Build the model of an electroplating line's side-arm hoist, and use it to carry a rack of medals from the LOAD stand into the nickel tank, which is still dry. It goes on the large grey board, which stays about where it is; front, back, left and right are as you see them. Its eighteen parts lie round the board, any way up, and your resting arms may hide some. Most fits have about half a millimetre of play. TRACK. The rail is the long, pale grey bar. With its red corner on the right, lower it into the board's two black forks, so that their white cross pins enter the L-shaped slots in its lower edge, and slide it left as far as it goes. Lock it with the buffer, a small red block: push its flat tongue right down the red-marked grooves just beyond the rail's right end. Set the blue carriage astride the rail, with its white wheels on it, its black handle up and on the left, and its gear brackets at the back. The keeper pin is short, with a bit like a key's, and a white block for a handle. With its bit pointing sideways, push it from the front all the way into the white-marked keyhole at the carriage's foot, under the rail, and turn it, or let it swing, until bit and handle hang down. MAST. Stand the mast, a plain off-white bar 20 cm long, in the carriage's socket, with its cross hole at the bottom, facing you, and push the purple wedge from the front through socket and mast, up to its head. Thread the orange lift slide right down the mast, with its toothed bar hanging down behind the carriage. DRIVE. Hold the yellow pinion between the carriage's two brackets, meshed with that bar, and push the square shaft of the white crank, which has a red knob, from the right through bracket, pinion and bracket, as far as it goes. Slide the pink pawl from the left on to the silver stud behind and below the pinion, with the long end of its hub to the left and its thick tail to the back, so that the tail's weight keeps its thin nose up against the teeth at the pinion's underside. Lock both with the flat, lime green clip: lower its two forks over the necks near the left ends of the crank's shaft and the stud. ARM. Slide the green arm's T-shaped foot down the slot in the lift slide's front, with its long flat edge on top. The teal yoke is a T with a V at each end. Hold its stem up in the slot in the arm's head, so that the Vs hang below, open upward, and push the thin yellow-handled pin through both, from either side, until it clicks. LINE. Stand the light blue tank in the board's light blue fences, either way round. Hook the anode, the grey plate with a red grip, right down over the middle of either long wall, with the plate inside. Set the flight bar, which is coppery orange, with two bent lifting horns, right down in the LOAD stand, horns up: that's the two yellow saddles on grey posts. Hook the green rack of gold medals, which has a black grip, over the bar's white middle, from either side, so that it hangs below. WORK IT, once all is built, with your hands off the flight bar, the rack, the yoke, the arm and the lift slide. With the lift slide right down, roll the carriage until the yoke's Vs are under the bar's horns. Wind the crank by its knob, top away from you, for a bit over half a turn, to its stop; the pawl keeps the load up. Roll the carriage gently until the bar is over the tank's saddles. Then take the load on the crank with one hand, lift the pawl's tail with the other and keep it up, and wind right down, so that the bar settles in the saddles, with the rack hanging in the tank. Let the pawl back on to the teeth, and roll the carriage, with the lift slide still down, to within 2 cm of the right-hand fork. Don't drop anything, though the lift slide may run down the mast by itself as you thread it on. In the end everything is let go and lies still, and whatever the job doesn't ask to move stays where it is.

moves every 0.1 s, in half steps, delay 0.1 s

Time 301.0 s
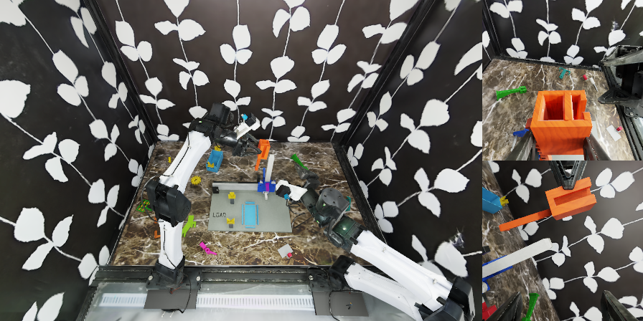C550 R544643355463508592543413524070 L518632375593536495500485401041

R545480527515522533500 L523528540509508484490
R539478520515518532500 L524526527503506487490
R538478516515516530500 L526520517500506490490
R540482516514516528500 L528520514498506492490
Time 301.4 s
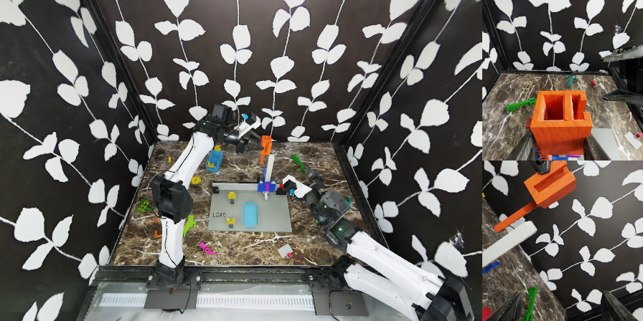C550 R552645359473500596557419516070 L521634381595530496498493400041

R536486515513514524500 L525526513495504495490
R525484511510510518500 L522528508493504495490
R516482507509506512500 L522524506493504495490
R510480506508504509500 L521526504493502497490
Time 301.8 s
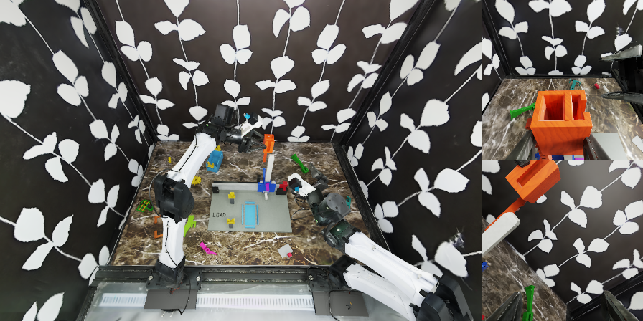C550 R556645360480495598564424510070 L523634382596528496497496400041

R507484505508502507500 L523522503493502497490
R507488505505502505500 L523526501491502498490
R505490505505502503500 L523526503492502500490
R503494503 L517526504492502500490
